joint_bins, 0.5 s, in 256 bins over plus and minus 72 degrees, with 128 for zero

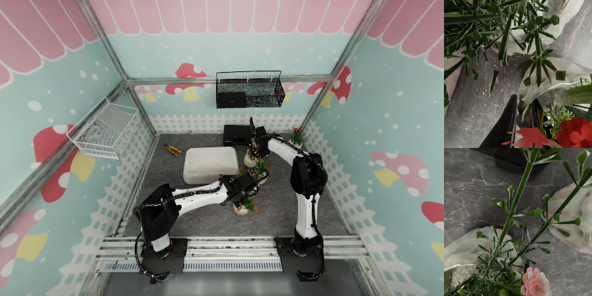R joints 16 125 102 -47 6 0, 482 -186 67, 34 -2 -94, 24 -97 11, 13. L joints -62 104 73 -39 -6 0, 213 -42 73, 26 -23 -94, -85 -52 -11, 12. Camera -56 44 796, 63 0 -77, -1 -100 0

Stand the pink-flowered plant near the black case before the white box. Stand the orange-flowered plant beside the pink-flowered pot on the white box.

128 127 156 98 128 127 0 128 123 152 99 129 128 0
